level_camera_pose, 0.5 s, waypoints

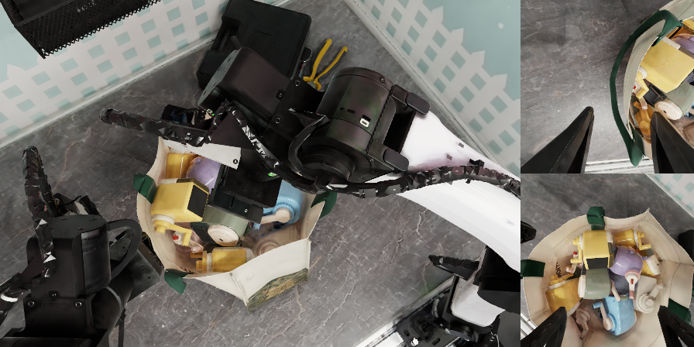R -40 514 194, -47 87 14, 24 -3 97, 87. L -178 565 96, -7 84 53, 82 -25 51, 51. Camera 820, 0 94 35, 100 0 0
R490628299453587514524497597087 L456641274493584553582475551051

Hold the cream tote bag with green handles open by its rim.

R487632296460591506516500599086 L456641274493584553582475551050
